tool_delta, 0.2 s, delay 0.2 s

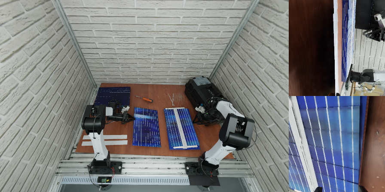R 390 788 399, -42 91 -2, 91 42 -1, 40. L -83 821 447, 95 30 3, 30 -95 0, 2. Camera 878, 0 77 64, 100 0 0

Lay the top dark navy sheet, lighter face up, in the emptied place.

R500500500500500500501 L492488503500498496499
